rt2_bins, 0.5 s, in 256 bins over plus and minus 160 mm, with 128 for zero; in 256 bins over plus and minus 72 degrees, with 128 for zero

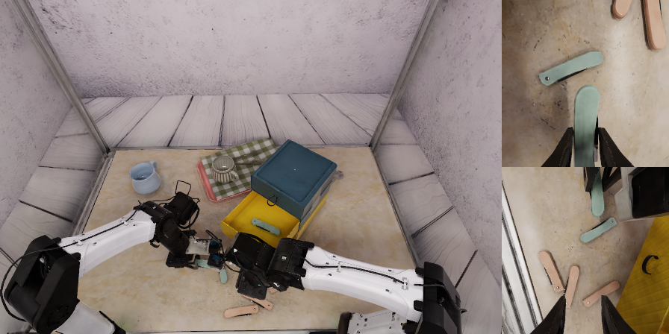R 139 -39 155, 26 34 -90, 95 -26 18, 36. L 211 109 78, -9 -31 -95, -99 10 6, 23. Camera -133 -57 890, 66 0 -75, -1 -100 -1

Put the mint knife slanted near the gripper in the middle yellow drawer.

0 98 152 87 124 138 129 158 155 70 195 131 107 94 208
